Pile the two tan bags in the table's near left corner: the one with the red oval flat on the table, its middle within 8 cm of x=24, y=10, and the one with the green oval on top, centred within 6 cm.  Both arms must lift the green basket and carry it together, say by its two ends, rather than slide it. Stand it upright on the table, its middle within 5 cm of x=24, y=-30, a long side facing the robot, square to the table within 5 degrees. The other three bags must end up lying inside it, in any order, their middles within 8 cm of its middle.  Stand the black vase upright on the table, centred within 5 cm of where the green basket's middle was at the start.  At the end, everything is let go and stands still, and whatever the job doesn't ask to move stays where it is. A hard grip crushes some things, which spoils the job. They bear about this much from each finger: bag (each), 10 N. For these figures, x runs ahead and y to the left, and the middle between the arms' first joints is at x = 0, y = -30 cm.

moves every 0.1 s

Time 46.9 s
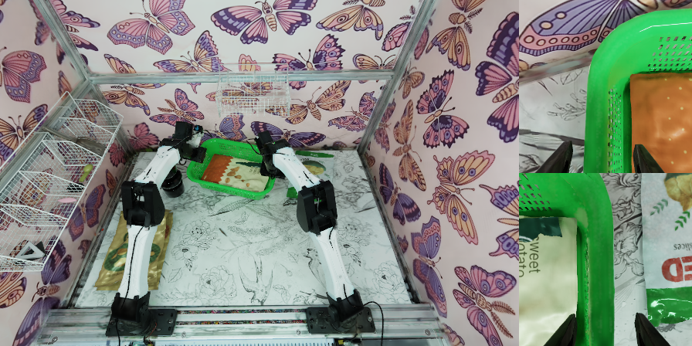C551 R511703411513593536597496475050 L426702441509581558595510471049

R497507510503500501500 L499505506503500500500
R499504506 L499500505503499500500
R500504504 L498501503
R500505503 L498502501
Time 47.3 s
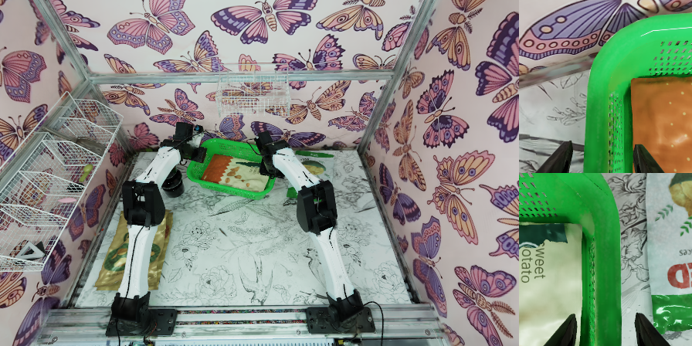C551 R510703413512592538597498475050 L426702442510579560595510471049

R501505502 L498503501
R501505502 L499502500
R501505502
R501505501 L499497501
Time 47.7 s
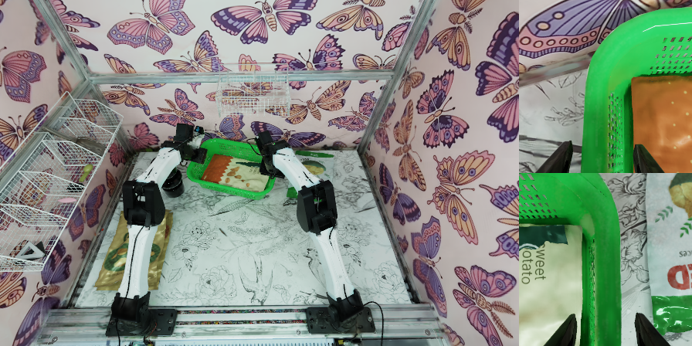C551 R511703413512592538597498475050 L426703442510580560595510471049

R500505501 L499496501
R500505501 L499497500
R500504501 L499497500
R500505500 L500497500
